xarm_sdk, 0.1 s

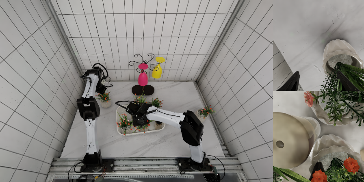R 248 37 85, 20 6 -98, 14 -99 -3, 0. L 495 363 125, 12 16 -98, -30 -94 -18, 63. Camera -120 59 882, 64 0 -77, -1 -100 0
right.set_servo_cartesian([247.8, 36.6, 84.9, -178.2, -11.7, 7.9])
right.set_gripper_position(0)
left.set_servo_cartesian([494.5, 363.5, 124.7, -169.4, -3.7, -18.2])
left.set_gripper_position(578)

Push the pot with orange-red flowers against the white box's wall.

right.set_servo_cartesian([247.7, 37.9, 73.1, -180.1, -11.3, 7.8])
left.set_servo_cartesian([485.7, 359.3, 116.8, -170.5, -0.4, -20.2])
left.set_gripper_position(585)
